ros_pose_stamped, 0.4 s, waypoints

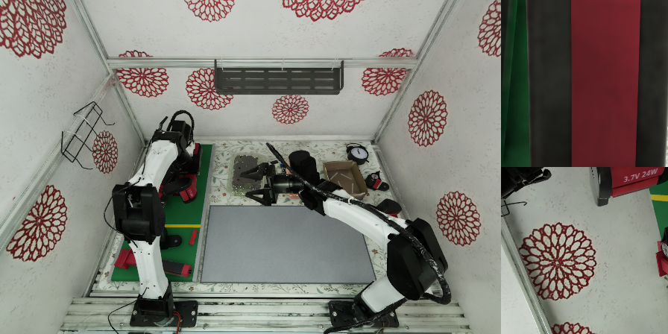R 305 49 268, 15 96 -25, -33 -19 -92, 70. L 451 263 143, 25 -8 -96, 0 -100 8, 35. Camera -133 32 892, 63 1 -77, 0 -100 -1
right_pose: {position: {x: 0.3053, y: 0.0486, z: 0.2678}, orientation: {x: -0.770, y: 0.179, z: 0.046, w: 0.611}}
right_gripper: {position: 0.0704}
left_pose: {position: {x: 0.4513, y: 0.2629, z: 0.1427}, orientation: {x: 0.991, y: 0.006, z: 0.127, w: 0.040}}
left_gripper: {position: 0.0353}

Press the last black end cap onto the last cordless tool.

right_pose: {position: {x: 0.3054, y: 0.0486, z: 0.2678}, orientation: {x: -0.770, y: 0.179, z: 0.046, w: 0.611}}
right_gripper: {position: 0.0699}
left_pose: {position: {x: 0.4325, y: 0.2655, z: 0.1043}, orientation: {x: 0.997, y: 0.002, z: 0.074, w: 0.032}}
left_gripper: {position: 0.0000}
